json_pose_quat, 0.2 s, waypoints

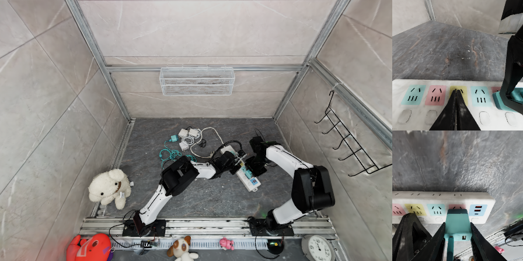R 257 -251 71, -4 10 -99, -88 -48 -1, 41. L 333 -206 50, 41 -76 -50, -88 -48 1, 0. Camera -112 57 897, 64 0 -77, 0 -100 0
{"right": {"position": [0.257, -0.251, 0.071], "rotation": [0.030, -0.858, 0.511, 0.043], "gripper": 0.041}, "left": {"position": [0.333, -0.206, 0.050], "rotation": [0.258, 0.744, -0.442, 0.430], "gripper": 0.000}}

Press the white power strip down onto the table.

{"right": {"position": [0.260, -0.251, 0.069], "rotation": [0.026, -0.858, 0.511, 0.040], "gripper": 0.000}, "left": {"position": [0.332, -0.201, 0.039], "rotation": [0.254, 0.752, -0.440, 0.421]}}
